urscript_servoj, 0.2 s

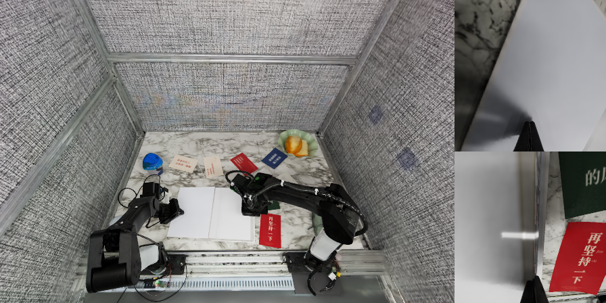R joints 53 97 69 -63 1 58, 176 -77 67, 0 -4 -100, -10 -99 4, 0. L joints 9 70 26 -34 33 -19, 203 243 25, 26 -51 -82, 33 -75 57, 0. Camera -141 52 868, 64 -2 -77, -2 -100 2
servoj([0.9310, 1.6963, 1.1994, -1.1066, 0.0149, 1.0151]) # right
rq_move(255) # right
servoj([0.1585, 1.2191, 0.4491, -0.5895, 0.5716, -0.3369]) # left
rq_move(255) # left

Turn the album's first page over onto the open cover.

servoj([0.9485, 1.7394, 1.2318, -1.0962, 0.0130, 1.0318]) # right
servoj([0.1534, 1.2203, 0.4378, -0.6104, 0.5496, -0.3375]) # left
